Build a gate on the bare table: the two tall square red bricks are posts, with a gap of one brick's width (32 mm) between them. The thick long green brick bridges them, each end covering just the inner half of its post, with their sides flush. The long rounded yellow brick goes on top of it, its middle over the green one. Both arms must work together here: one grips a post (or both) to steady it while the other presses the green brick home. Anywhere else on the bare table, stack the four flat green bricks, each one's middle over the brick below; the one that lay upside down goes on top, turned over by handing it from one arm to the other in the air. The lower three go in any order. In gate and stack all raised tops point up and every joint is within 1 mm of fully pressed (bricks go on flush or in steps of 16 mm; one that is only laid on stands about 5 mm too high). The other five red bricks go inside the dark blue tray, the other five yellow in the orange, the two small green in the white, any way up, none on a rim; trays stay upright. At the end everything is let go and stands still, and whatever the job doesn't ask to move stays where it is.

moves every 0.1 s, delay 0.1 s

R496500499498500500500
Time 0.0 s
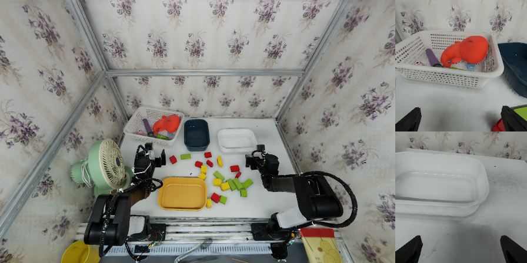C550 R586705378495543590599494509090 L443688374502525597600502497090

R491500498496500500500
R479500495491501501495
R469495494488502502495
R463492494485504502492
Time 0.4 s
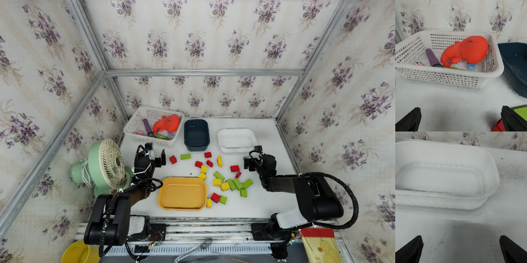C550 R579706376492551586599495513085 L443688374502525597600502497090

R464496491481506502494
R472503488480508501500
R474507484478509500495
R473509483478509500495
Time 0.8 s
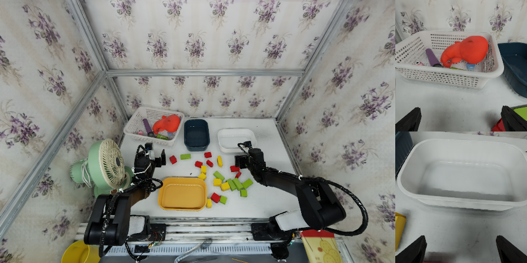C550 R566704375491563577599499512078 L443688374502525597600502497090

R473508484479508500500
R472510484478508499494
R471510482477509498494
R472507484479508498500
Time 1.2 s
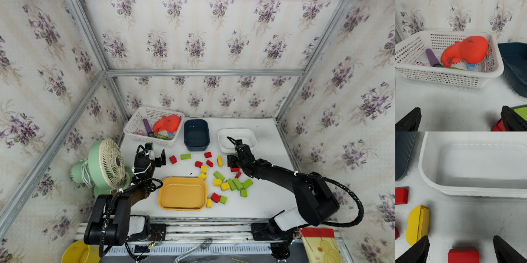C550 R553705372492577563600503509070 L443688374502525597600502497090

R471506482478508498495
R472507481477508498495
R473506482479507498500
R470507479478507498494
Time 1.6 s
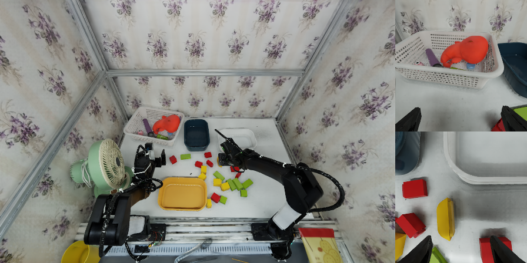C550 R541705370494588548600504504065 L443688374502525597600502497090

R468507476477506497494
R469506478478506497500
R469506477477506497494
R473505476477506497495
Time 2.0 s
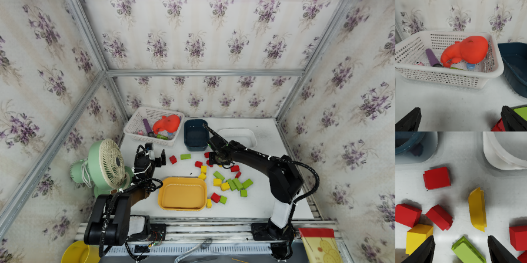C550 R528706367496595531600505500057 L443688374502525597600502497090

R475504477478506497500
R485504478482504496500
R490504479484504496500
R492504481486503496500
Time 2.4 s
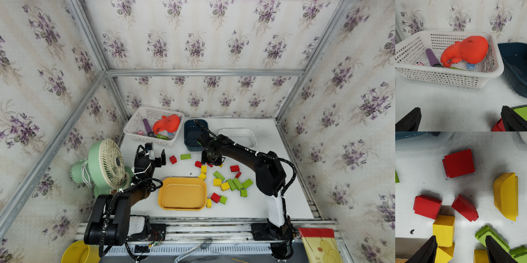C550 R519706364497599516600504495055 L443688374502525597600502497090

R490503485488503496500
R491503485489502496500
R493503486490502496500
R496503487491501496500
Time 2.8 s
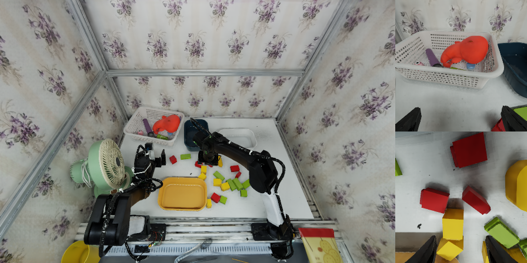C550 R515706362497600509600503493055 L443688374502525597600502497090

R496503488492501496495
R496503489492501497495
R495502489492501497500
R498502490493501497500
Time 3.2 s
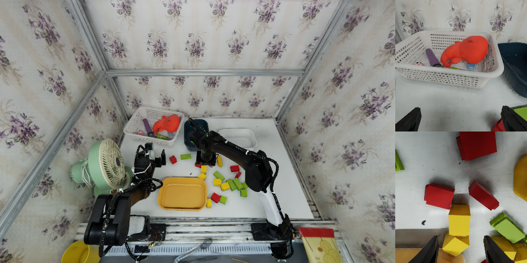C550 R512706361497600504600503492050 L443688374502525597600502497090

R501502491495501497500
R503503491495501496500
R503503492496500496500
R503503493497500497500
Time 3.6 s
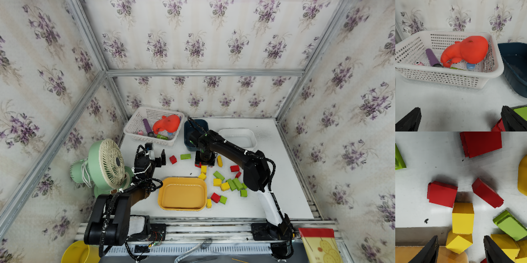C550 R511706361498600502600503491050 L443688374502525597600502497090

R503503493497500497500
R502502494497500498500
R502502496
R501502498
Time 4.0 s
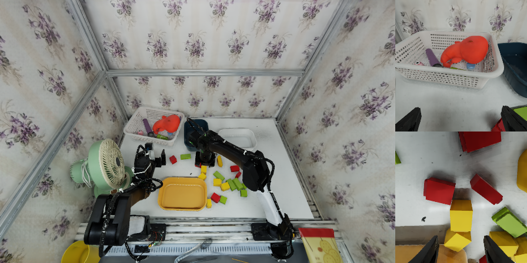C550 R512707359500600499600500491050 L443688374502525597600502497090

hold
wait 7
R499506502
R498513503501501500500
R498521503
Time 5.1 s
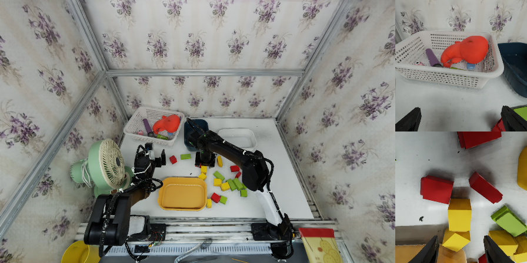C550 R512707359500600499600500491050 L443688374502525597600502497090

R499527502
R501529501
R500525501
R500520502501501500500
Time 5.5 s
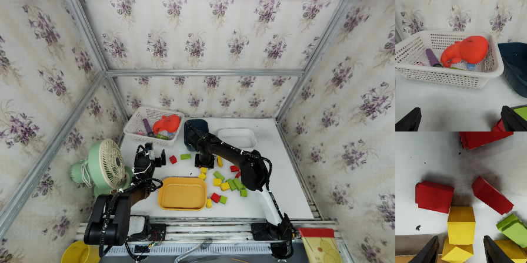C550 R512714359500600499600500490050 L443688374502525597600502497090

R500515502
R501515501
R501514500
R502515500
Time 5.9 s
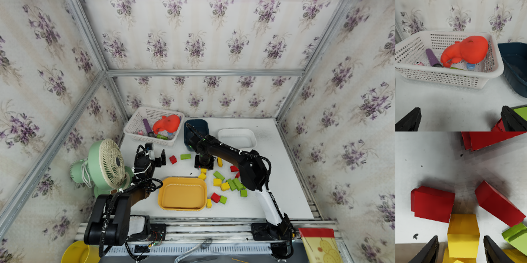C550 R511717360499600500599501490050 L443688374502525597600502497090

R503516499
R503514499
R503512499
R503509499
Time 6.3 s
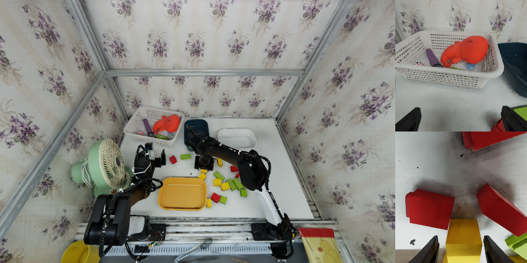C550 R511719360499600500599501490050 L443688374502525597600502497090

R503507499
R503507498
R504507498
R504507498
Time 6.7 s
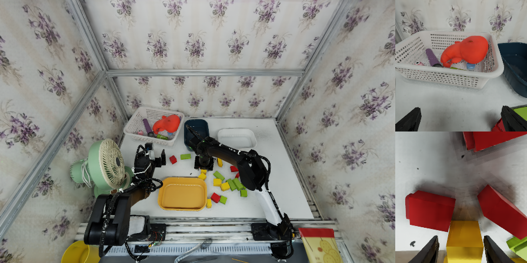C550 R511719360499600500599501490050 L443688374502525597600502497090

R502505499
R501502501
hold
hold
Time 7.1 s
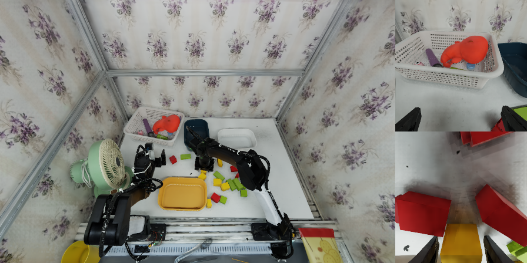C550 R512721359500600499599500490050 L443688374502525597600502497090

hold
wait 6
R500499501500500500460
R499499501500500500460
R499499501500500500469
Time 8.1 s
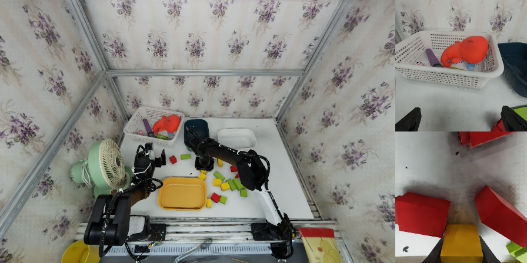C550 R512721360500600500599500490031 L443688374502525597600502497090

R499499500500500500470
R501500499500500500470
hold
R502498500
R502495500
R504486502
R505478503
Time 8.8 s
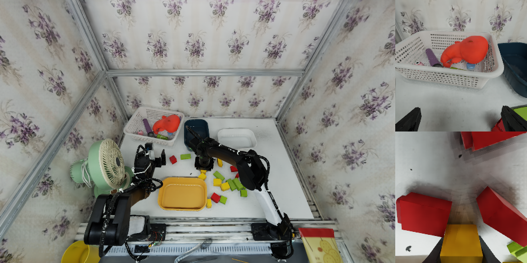C550 R512720360500600500599500490031 L443688374502525597600502497090

R504463502501501500490
R506452501
R501441486505505499490
R496434471507508498490
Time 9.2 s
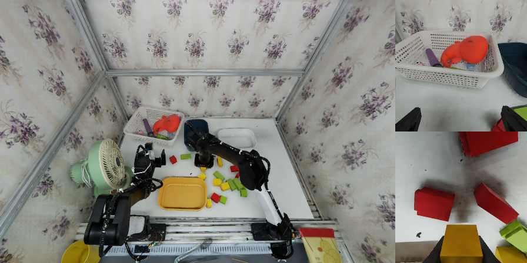C550 R511711361500600501599500488031 L443688374502525597600502497090

R492442460509510497490
R485450455510510499490
R486463457510511499490
R495475471507511499490
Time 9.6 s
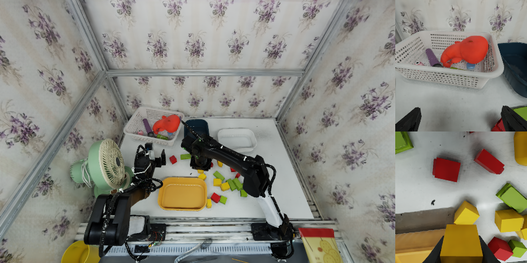C550 R505698348503600509598498482031 L443688374502525597600502497090

R497486473507511499490
R495493470507511499490
R493494469508510500490
R490492472508508502490
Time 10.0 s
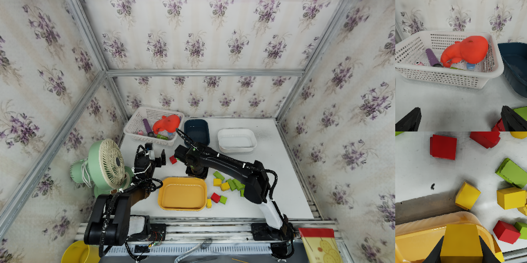C550 R503698338509599513596494474031 L443688374502525597600502497090

R491492478508507503490
R495492485508507503490
R497492489507507503490
R497492491506506503490
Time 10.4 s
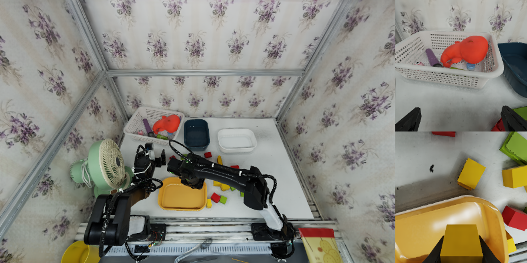C550 R499700331511598518595495470031 L443688374502525597600502497090

R497491492506505504490
R498492492505504503490
R499492493504503503490
R498491494504503503490
